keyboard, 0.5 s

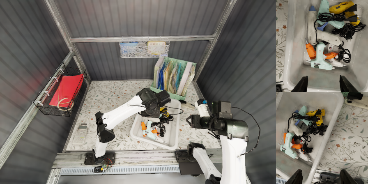R 300 607 292, -25 82 51, 97 24 8, 53. L 64 630 346, 8 96 25, 99 -4 -13, 51. Camera 875, -2 77 64, 100 2 0

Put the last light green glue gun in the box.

esc
